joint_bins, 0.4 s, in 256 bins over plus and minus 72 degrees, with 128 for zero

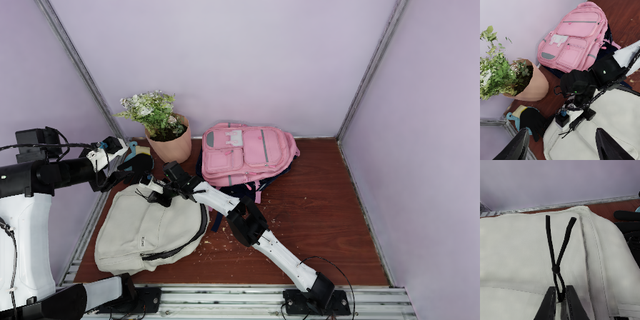R joints 53 161 145 -19 -36 -16, 345 306 76, -6 88 -47, 100 1 -10, 8. L joints 14 70 98 -75 38 64, 278 270 384, 66 -47 -58, -74 -54 -39, 62. Camera -120 -71 876, 64 2 -77, 1 -100 -1

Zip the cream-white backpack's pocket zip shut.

128 128 129 128 128 128 0 128 128 127 128 128 128 183
